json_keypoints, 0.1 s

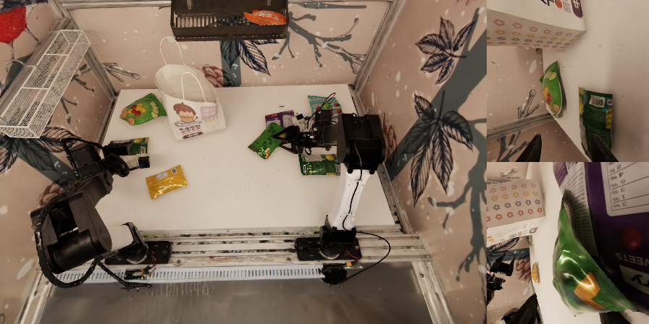R 411 -181 41, 28 87 -40, 0 -42 -91, 58. L 330 358 120, 85 -21 -48, -49 1 -87, 44. Camera -182 -43 855, 52 0 -85, -2 -100 -2
{"right": {"points": [376.8, -285.8, 89.4, 410.9, -165.1, 76.6, 411.1, -197.4, 6.1]}, "left": {"points": [228.2, 383.5, 177.9, 314.6, 358.7, 92.2, 346.0, 357.8, 148.1]}}

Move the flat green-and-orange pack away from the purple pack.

{"right": {"points": [376.8, -285.8, 89.4, 410.9, -166.5, 73.5, 411.1, -196.0, 9.3]}, "left": {"points": [228.3, 383.5, 178.0, 314.5, 358.6, 92.0, 346.1, 357.8, 148.2]}}
